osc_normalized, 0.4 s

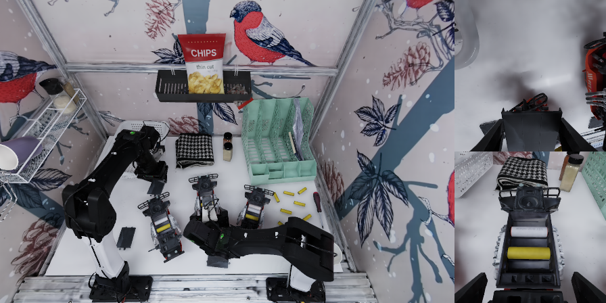R 240 14 107, 85 16 -50, 19 -98 1, 86. L 349 219 159, 1 -12 -99, -15 -98 12, 54. Camera -117 -41 903, 64 -2 -77, 1 -100 3

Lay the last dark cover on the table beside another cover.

[-0.052, -0.136, 0.276, 0.035, 0.093, -0.079, -1.00, -0.196, 0.670, -0.195, 0.085, -0.019, -0.459, 0.70]
